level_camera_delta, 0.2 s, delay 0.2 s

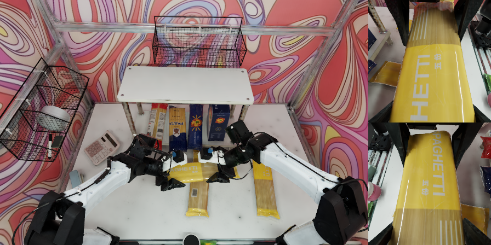R 93 717 357, -70 72 -6, -8 1 100, 80. L -7 735 350, 83 56 4, 7 -3 -100, 80. Camera 891, 1 78 63, 100 -1 0

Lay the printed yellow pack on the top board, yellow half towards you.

R502502500501500499514 L505489502503502496480
